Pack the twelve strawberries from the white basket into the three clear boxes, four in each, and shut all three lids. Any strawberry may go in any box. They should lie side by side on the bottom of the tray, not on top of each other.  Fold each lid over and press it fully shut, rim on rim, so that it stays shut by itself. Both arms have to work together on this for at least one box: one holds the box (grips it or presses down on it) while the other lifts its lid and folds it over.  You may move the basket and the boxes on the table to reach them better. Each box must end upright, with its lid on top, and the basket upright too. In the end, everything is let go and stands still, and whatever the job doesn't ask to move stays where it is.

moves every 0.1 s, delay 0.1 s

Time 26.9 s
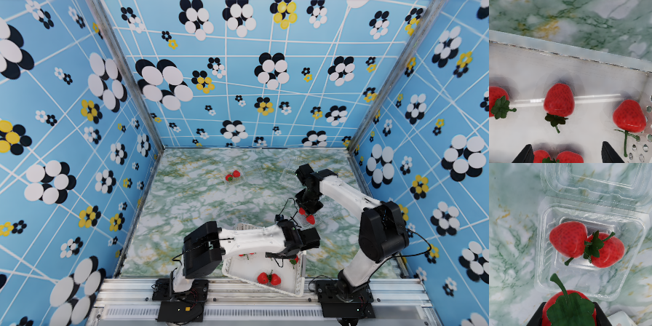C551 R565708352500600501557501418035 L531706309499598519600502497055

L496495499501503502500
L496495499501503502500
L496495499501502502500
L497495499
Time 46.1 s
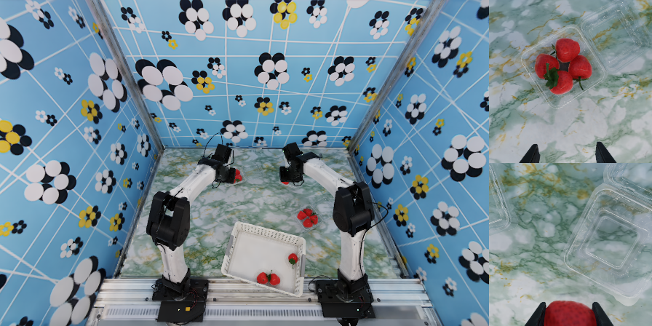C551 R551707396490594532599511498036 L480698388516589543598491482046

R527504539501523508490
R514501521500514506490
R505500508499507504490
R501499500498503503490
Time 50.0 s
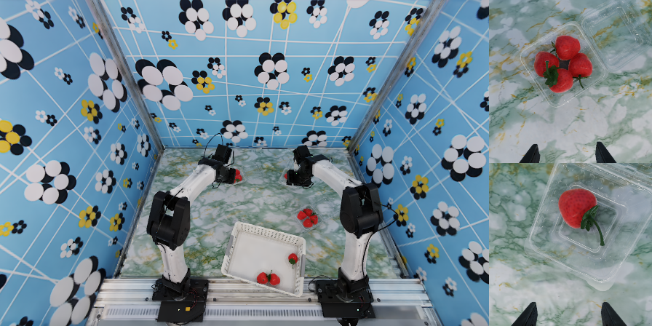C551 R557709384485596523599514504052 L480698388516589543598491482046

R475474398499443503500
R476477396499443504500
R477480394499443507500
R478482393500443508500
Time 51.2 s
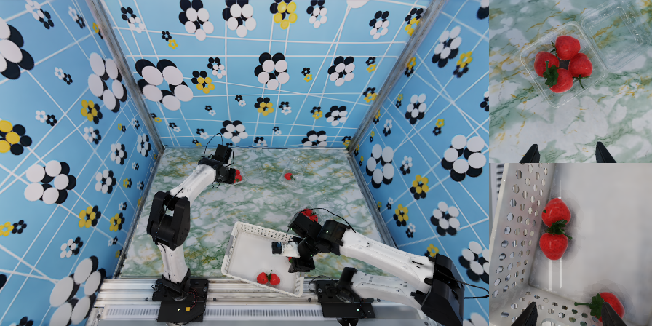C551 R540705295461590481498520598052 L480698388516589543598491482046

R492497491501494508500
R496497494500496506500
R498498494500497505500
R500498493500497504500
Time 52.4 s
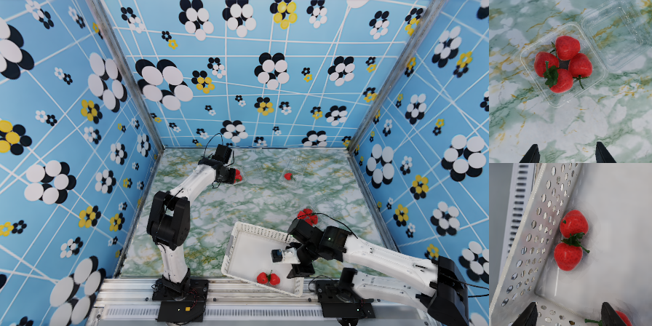C551 R538704292456587479489519598052 L480698388516589543598491482046

R497506498
R493512497500501500500
R485527494500503500500
R477538494500505500500
R472543496500507500500
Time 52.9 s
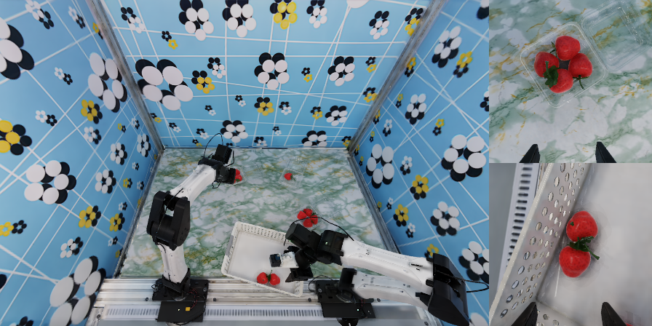C551 R536710288457587476486520597052 L480698388516589543598491482046

R468540501502508502500
R469527507503509504500
R474518509504508504500
R483509509504507503500
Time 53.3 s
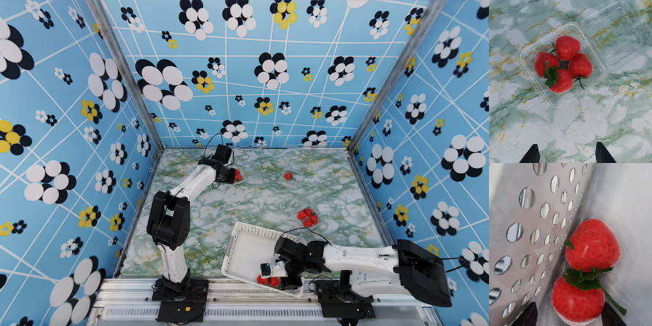C551 R530722285458587475489523597052 L480698388516589543598491482046

R488503509504505503500
R493502508503504502477
R496502507502504500477
R499498507502504499487
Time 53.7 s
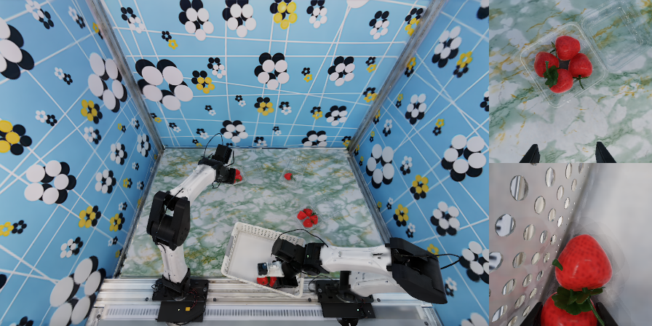C551 R527723285455586477490521597036 L480698388516589543598491482046

R501493507502504499493
R506474508502503499493
R509456509501502499494
R509450510501502500504
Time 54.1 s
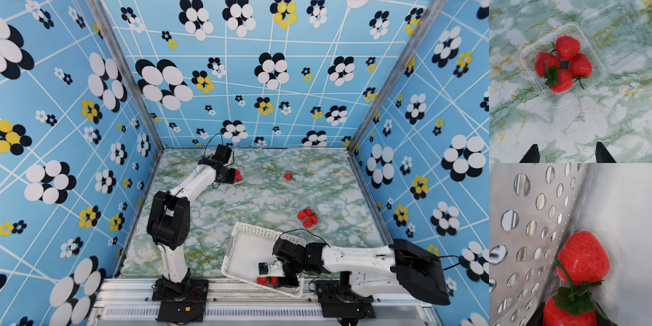C551 R528720286455586478492520598036 L480698388516589543598491482046

R510457508
R515478505499500495500
R515490506499500493500
R516487523501501493500
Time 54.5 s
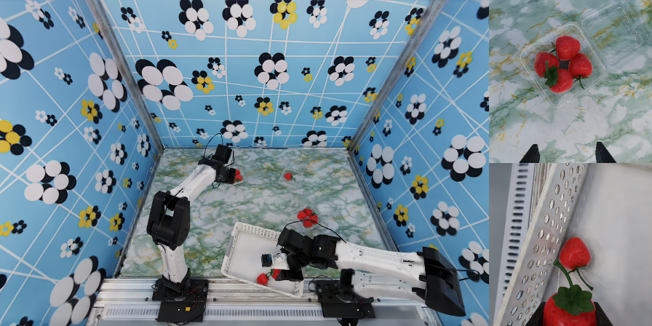C551 R530708289454586481494518598036 L480698388516589543598491482046

R517480538504502494500
R521471560507503492500
R527467571508502490500
R534474581510502488500
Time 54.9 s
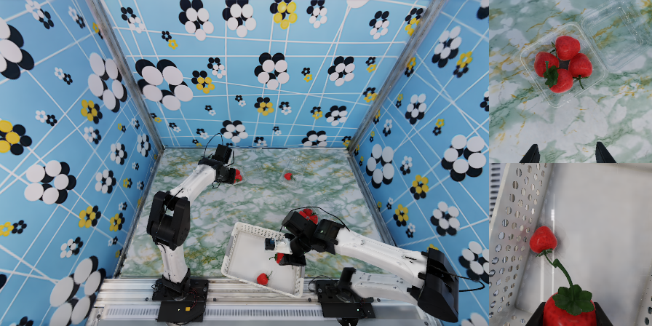C551 R533701304456589488501514599036 L480698388516589543598491482046

R540484584511502486500
R543500583510501485500
R542510585510501484500
R540514588512502485500
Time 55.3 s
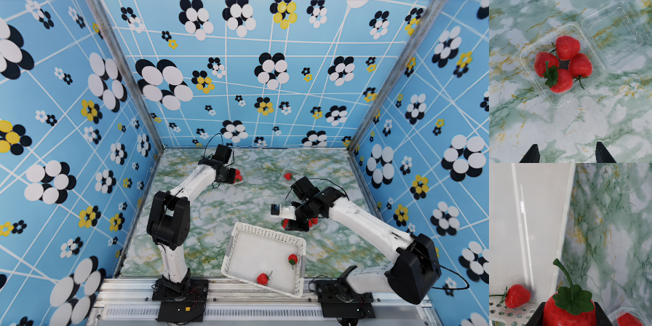C551 R542696334464593502511502599036 L480698388516589543598491482046

R539514592513503486500
R537512596515503488500
R536510601516504489500
R536511601517505489500
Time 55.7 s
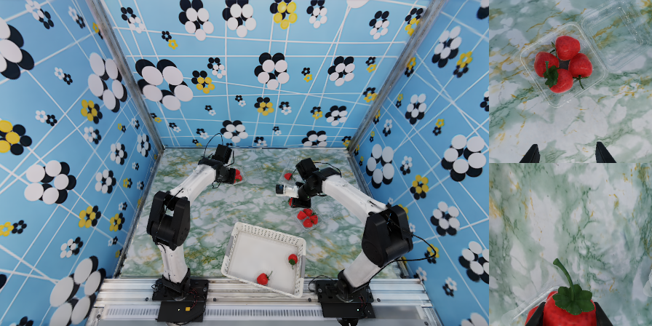C551 R554702362476596513517491598036 L480698388516589543598491482046

R535511600516505489500
R532510588514505490500
R529508577513504491500
R523505553509503492500
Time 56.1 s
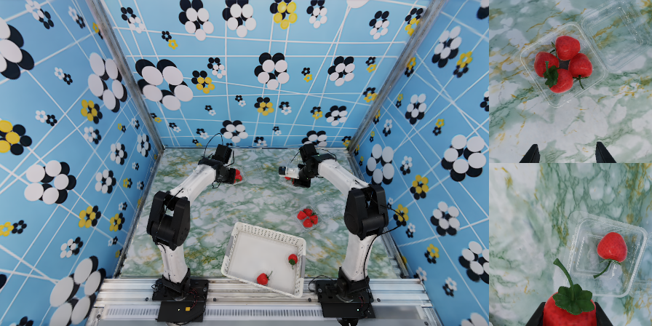C551 R563707392485595528522476594036 L480698388516589543598491482046

R517502537506502494500
R511501521504502496500
R509501512502501497500
R507502507501501497500
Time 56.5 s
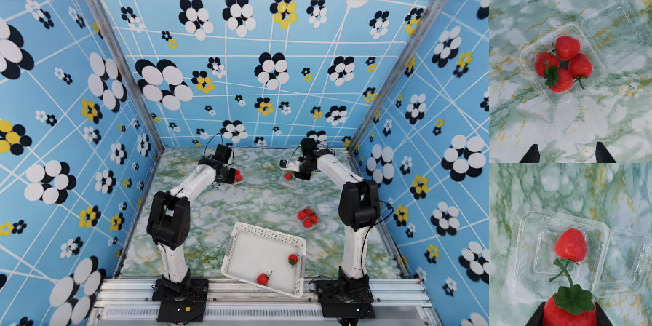C551 R566707402489593534522469592036 L480698388516589543598491482046

R507502506500501497500
R507502506500501497500
R507502506
R506503503
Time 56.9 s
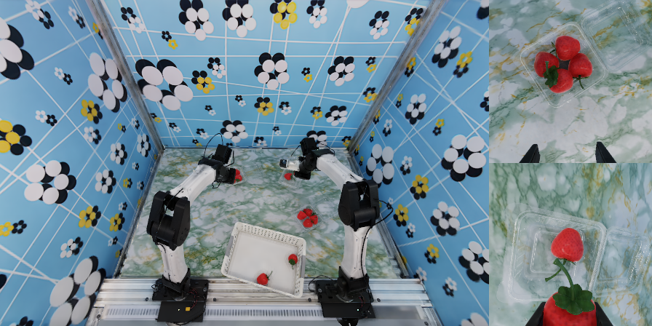C551 R566707403490593535522468592036 L480698388516589543598491482046

R505503501
R504502499
hold
hold
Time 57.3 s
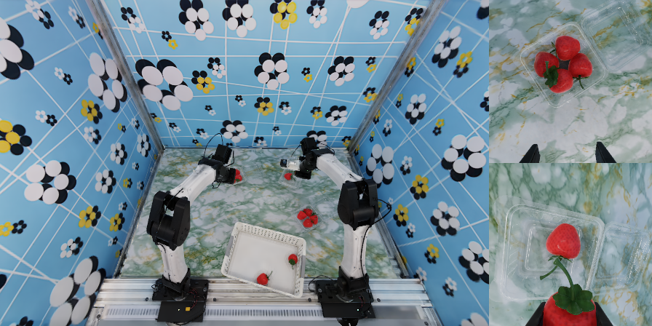C551 R568708404492593535522468592036 L480698388516589543598491482046

hold
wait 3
R499505502501500501500
R499510503
R499523506
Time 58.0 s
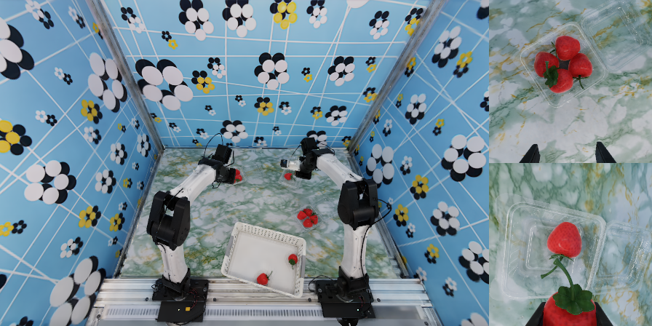C551 R568708404492593535522467592036 L480698388516589543598491482046

R499536507501501501500
R500543507501500501500
R500543507
R499529508503500502500
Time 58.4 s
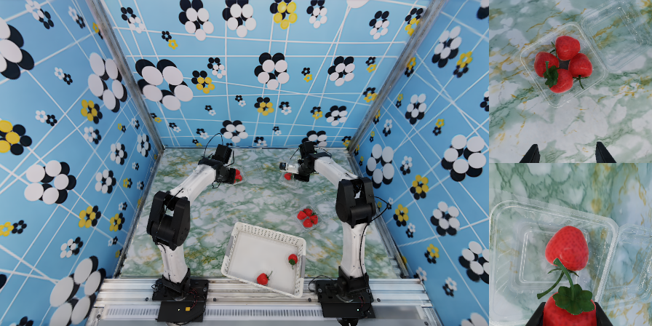C551 R568717405492594534522468592036 L480698388516589543598491482046

R498518509504500502500
R498509506503500502500
R498506504
R498507500501500502514
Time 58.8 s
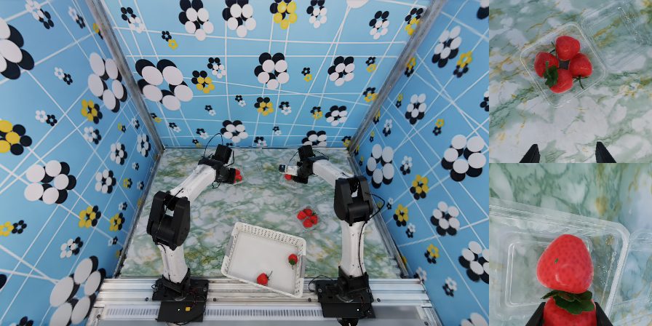C551 R568722407492593537523466591036 L480698388516589543598491482046

R498507499500500502510
R498498497500500501505
R499490495
R499472493
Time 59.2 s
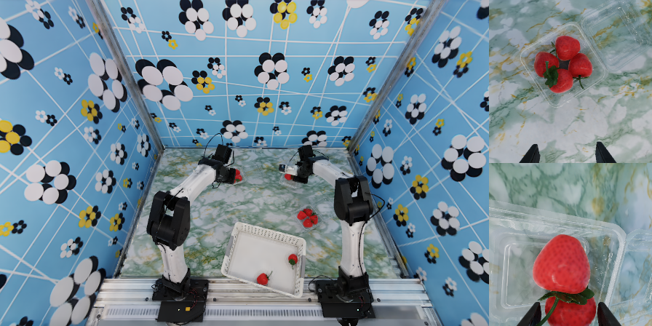C551 R568722408492592537523465591045 L480698388516589543598491482046

R500455490
R497449486500503503500
R493447483500505505500
R484456465496514508500
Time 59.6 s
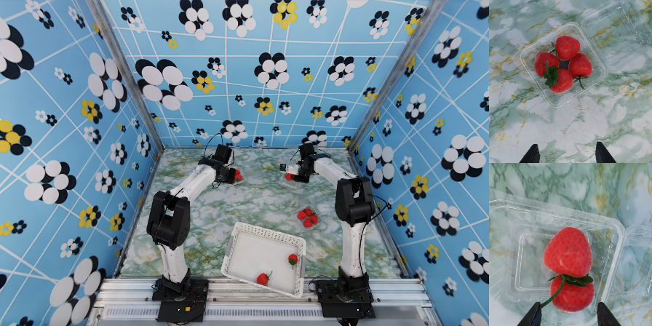C551 R569714404492594534524468592045 L480698388516589543598491482046

R476468449492522510500
R465476425486532513512
R458480409481539514512
R457480403479546513507
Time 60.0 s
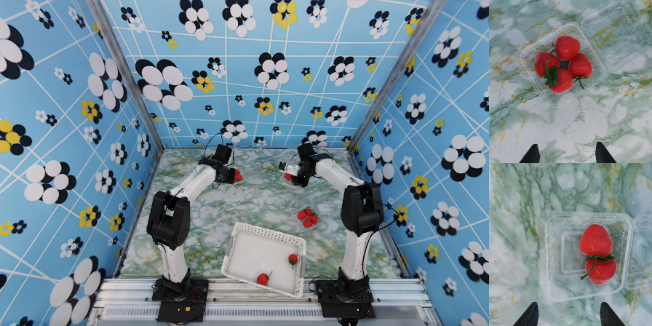C551 R562708390491596528543479588053 L480698388516589543598491482046

R459479402478551512500
R461481400477554509500
R463482398476556507500
R464483396475557505500
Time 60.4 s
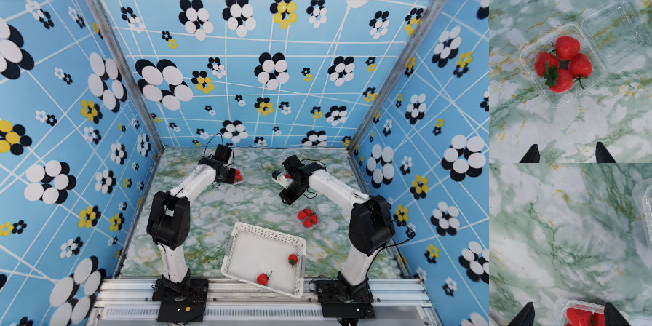C551 R545703358489599510580503559056 L480698388516589543598491482046

R465484395474557502500
R466489396474558499500
R467495397474558497500
R470504401474557494500
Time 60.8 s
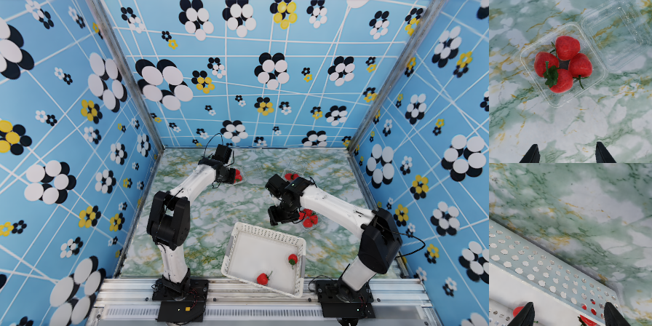C551 R532700330488599494597513521056 L480698388516589543598491482046

R471509406475556492500
R476509423479549492500
R478507439484542493500
R485502463490532495500
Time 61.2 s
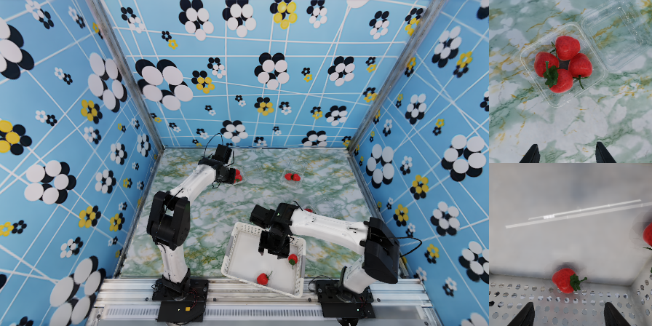C551 R523704301490596475597504475056 L480698388516589543598491482046

R491500478494523497500
R497499489496514498500
R501500494498508498500
R503499495499504499500
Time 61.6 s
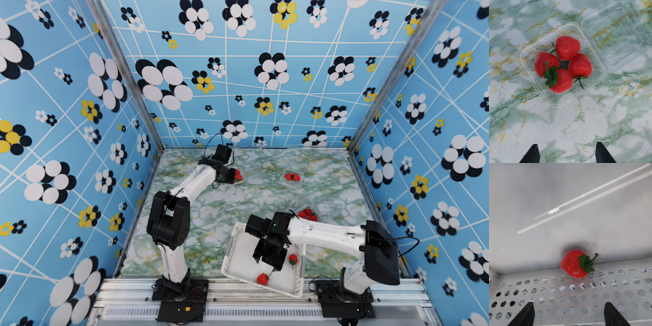C551 R519705295487595472589499455056 L480698388516589543598491482046

R504499495
R504499495
R504499495
R504498496
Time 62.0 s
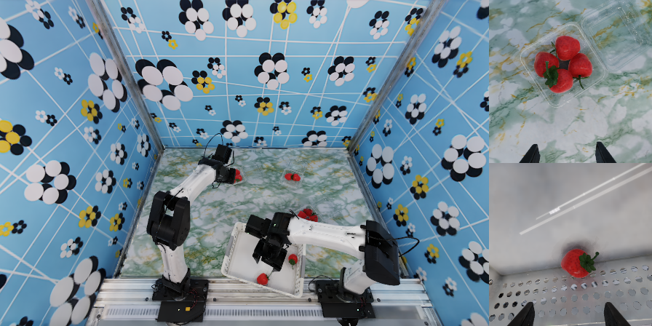C551 R519705295486595471588498453056 L480698388516589543598491482046

R503497497
R502497498
R502498499
hold
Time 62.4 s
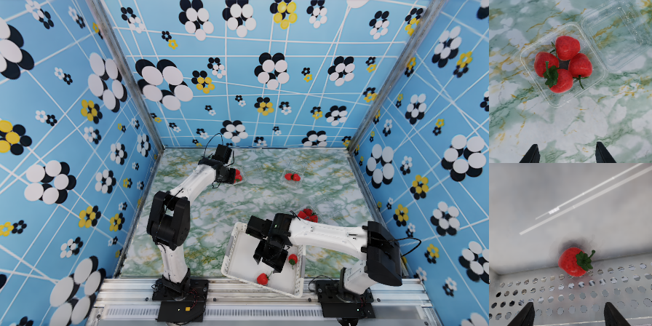C551 R519705294486595471588498452056 L480698388516589543598491482046

hold
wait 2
R500507498
R499513495
R496528490499501500500
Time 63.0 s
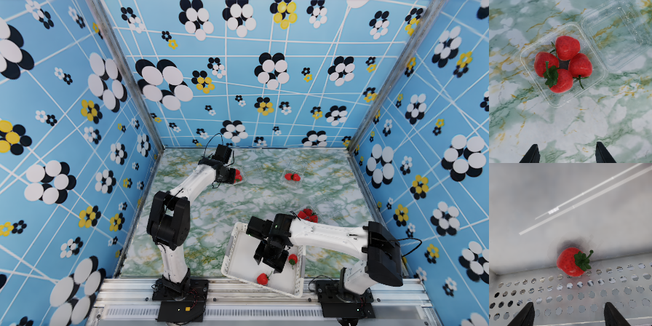C551 R520706293487595471588498453056 L480698388516589543598491482046

R491540488
R487546487499502503500
R484549489500503504500
R482538493500503504500
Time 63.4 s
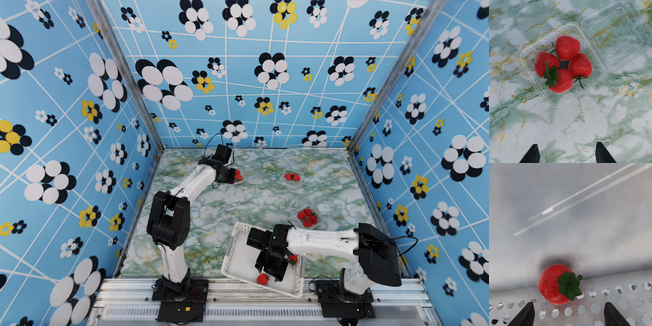C551 R522719287489595469588495453056 L480698388516589543598491482046

R482528497501503505500
R484516501501502504500
R489510502501502503500
R492507502500501502472
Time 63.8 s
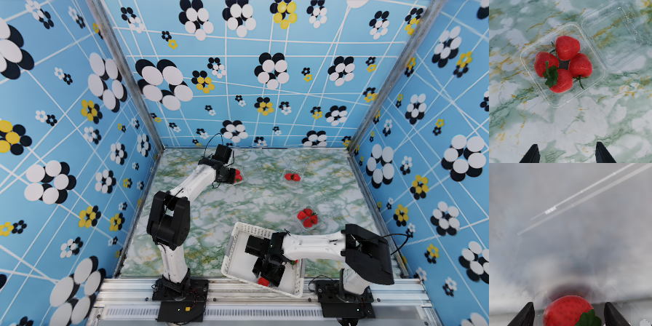C551 R519724286486594470587498451056 L480698388516589543598491482046

R495506501500501501472
R497501501499500500485
R498496501499500499492
R500477504500500499492
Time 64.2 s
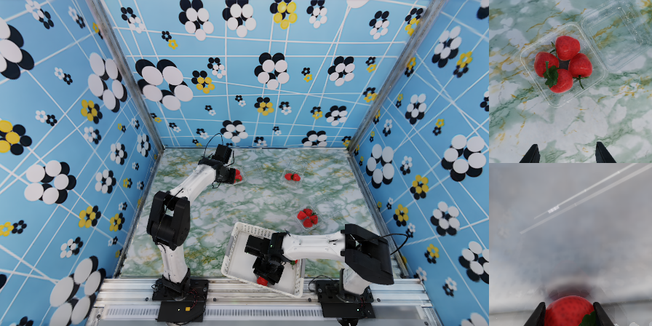C551 R518724286484594470587499451038 L480698388516589543598491482046

R501459507500500499492
R500452509
R502454508
R508470509
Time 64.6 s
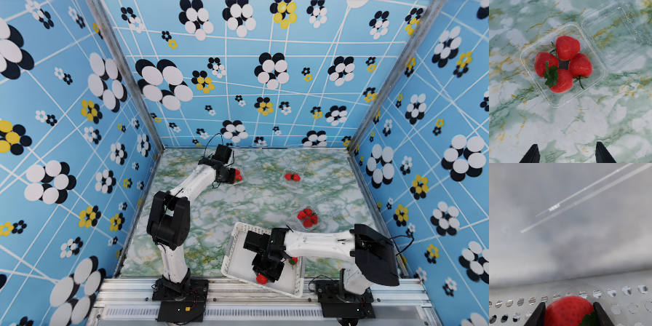C551 R516714288483594470587500451038 L480698388516589543598491482046

R511483510501499497490
R515484526504498498490
R516478541508497500490
R521467564513496501490
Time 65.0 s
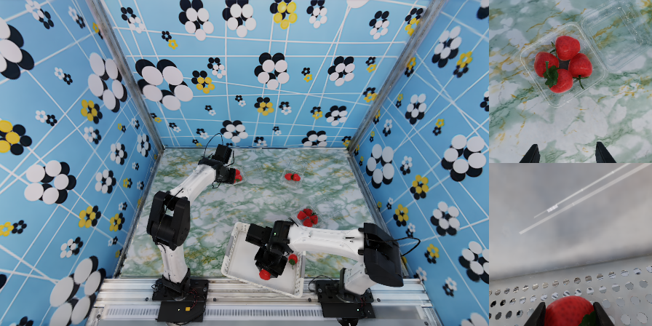C551 R520708293485595471586498449037 L480698388516589543598491482046

R526461578517494500490
R533463588519492499490
R538468591520490497490
R542487592520489495490
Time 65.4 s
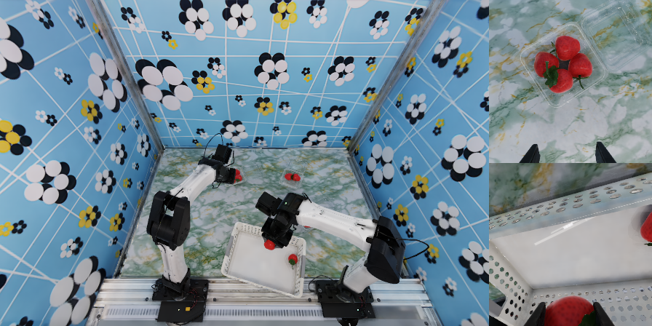C551 R527697321481597488585510448037 L480698388516589543598491482046

R541504594520488493490
R539518596520488492490
R534520601521488494490
R530516607524488496490
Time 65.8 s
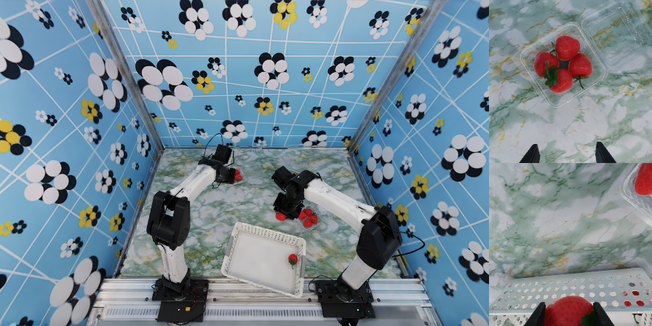C551 R539699345487599500587512453037 L480698388516589543598491482046

R529512611525488497490
R528511609525489496490
R527512606525489495490
R522510591522490495490
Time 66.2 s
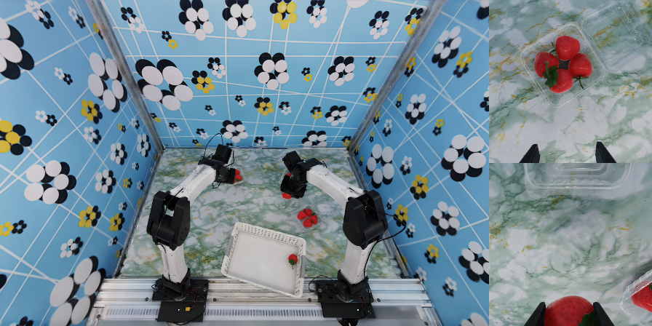C551 R550706374489598517590517461037 L480698388516589543598491482046

R519507578519492496490
R512502556515494497490
R507498540512495497490
R503497525509496498490
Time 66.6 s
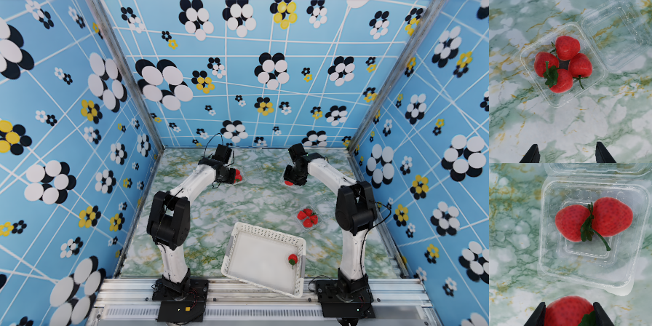C551 R556710394490595530593520469037 L480698388516589543598491482046

R501496520507498498490
R501497517506499499490
R502498516506499499490
R502498516505499499490
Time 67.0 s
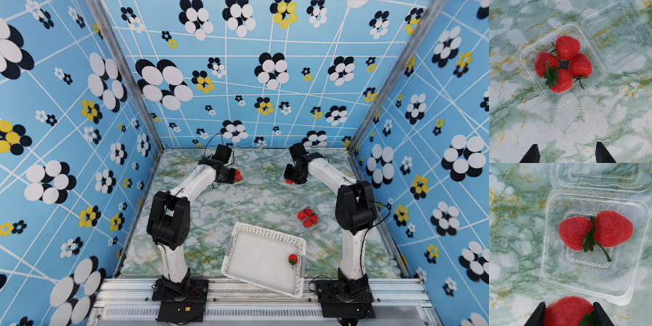C551 R556709395490594531593520470037 L480698388516589543598491482046

R502498515505499499490
R501499513504500499490
R501499509503500499490
R501499505
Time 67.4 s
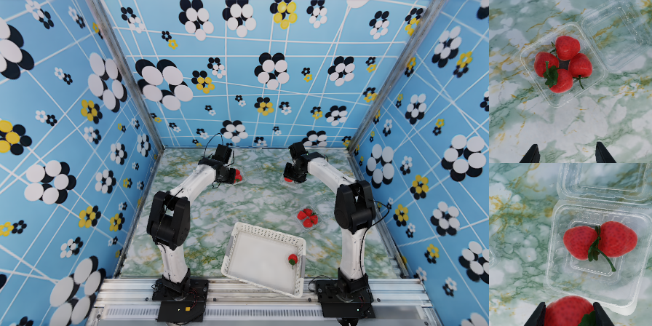C551 R555709398490593534594520472037 L480698388516589543598491482046

R501499503
hold
hold
hold
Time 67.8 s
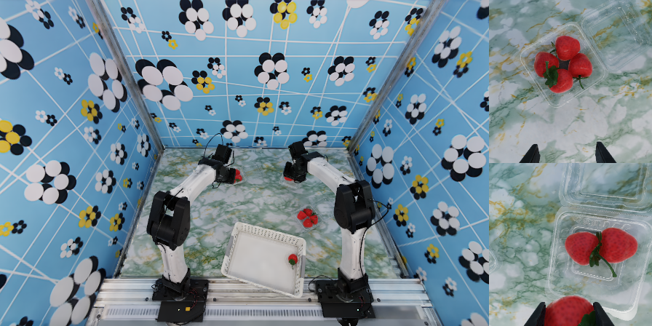C551 R555709399490593536594520473037 L480698388516589543598491482046

hold
R501506500
R501511501
R501523504500501500490
R501534505
R502540504500501499490
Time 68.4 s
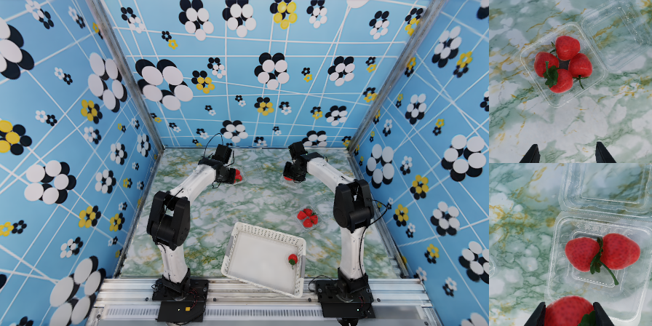C551 R556712401490592537594521472037 L480698388516589543598491482046

R502542503
R501530503
R501520503
R501510501
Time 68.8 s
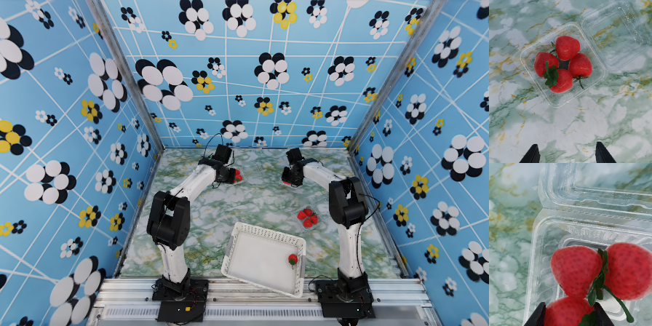C551 R556723403491593536594520472037 L480698388516589543598491482046

R501507498
R501507496500500500514
R502507494499500499508
R502498492498500499505
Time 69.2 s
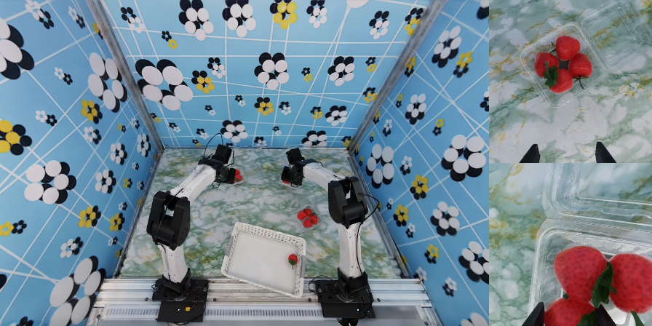C551 R556723404491592538594521472044 L480698388516589543598491482046

R502488491
R502470489
R502452488
R500446484500497498500
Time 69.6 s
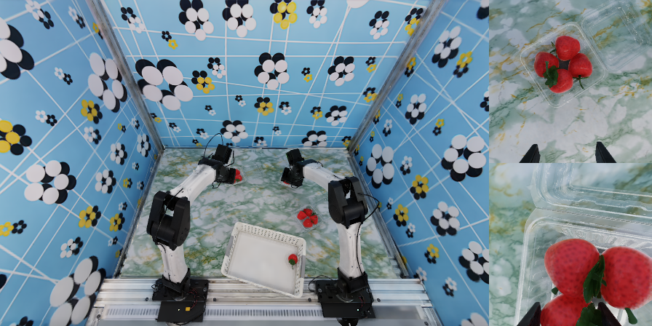C551 R556723402492593535594519471046 L480698388516589543598491482046

R498445480502494497500
R496456460499484491500
R493469442495475486500
R488477415489463480511
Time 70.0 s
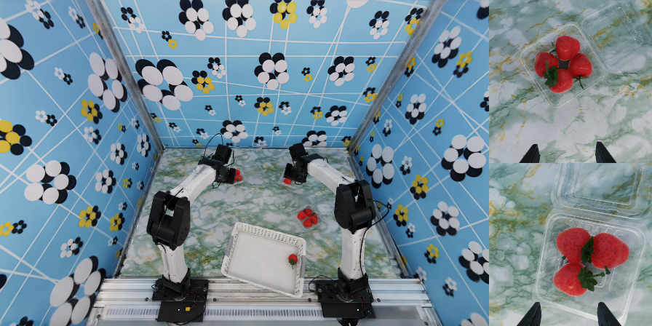C551 R557710397494593536596515478046 L480698388516589543598491482046

R486479400486455476511
R488476393484450475506
R491474391483448475500
R494476390481447477500
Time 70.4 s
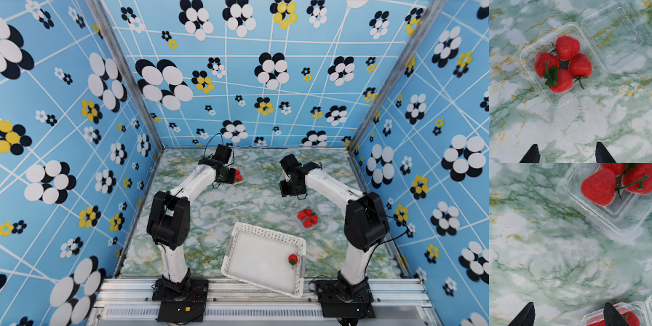C551 R550704369501597524597494521056 L480698388516589543598491482046

R498479387479446477500
R500489386476446479500
R502497386475447480500
R506508397475453483500
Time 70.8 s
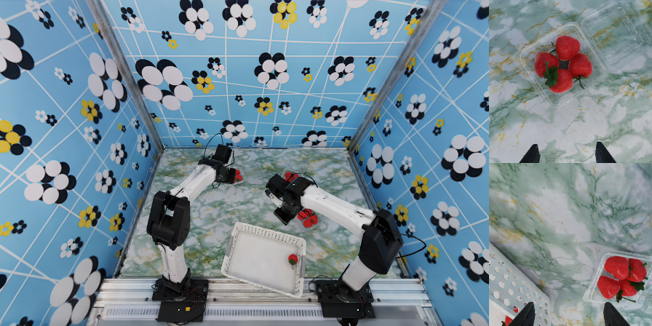C551 R543699338510599512568484572056 L480698388516589543598491482046

R507515409476460486500
R509513434481472490500
R509508452486481494500
R509502470490490496500
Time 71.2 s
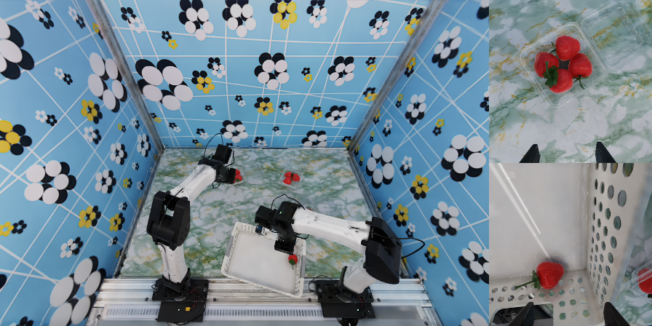C551 R542705312522598500528493596056 L480698388516589543598491482046

R510498480493496497500
R510496486494498498500
R511496487495499497500
R511496487495499497500
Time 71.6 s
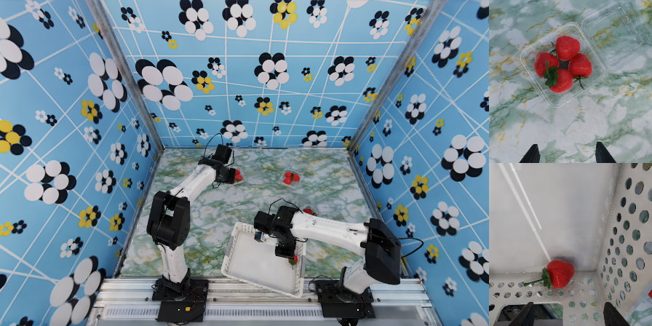C551 R542706311522597499525495597056 L480698388516589543598491482046

R511496487495500497500
R510496488496500498500
R508496491497500498500
R504497495
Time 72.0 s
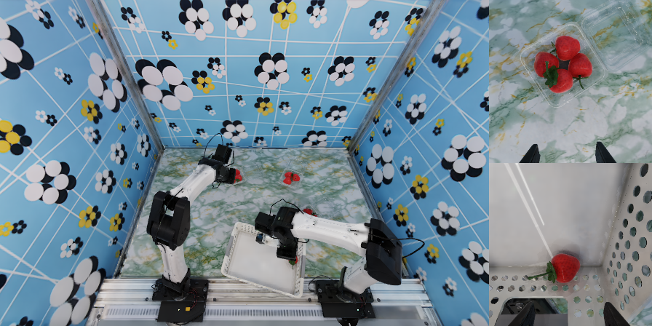C551 R544705308524597496525498597056 L480698388516589543598491482046

R501499498
hold
hold
hold
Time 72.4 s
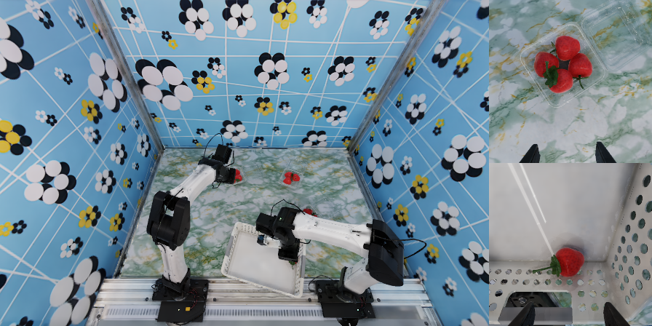C551 R545705307525597494524499597056 L480698388516589543598491482046

hold
R501507501
R503514500500499499500
R507530498500498498500
R509542498500497497500
R508549499500496497500
R505550502500495498500
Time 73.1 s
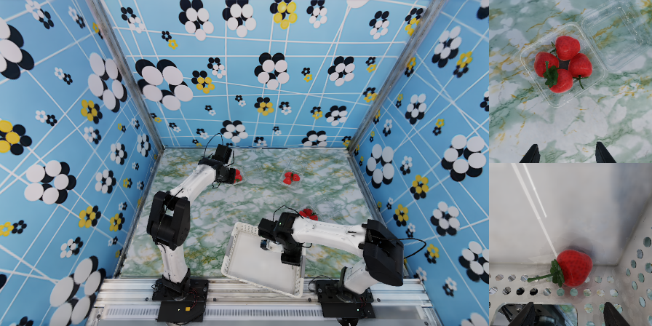C551 R550715304531595492523501597056 L480698388516589543598491482046

R500540504501496500500
R497530506502497502500
R495518507503498502500
R496512507503498502500
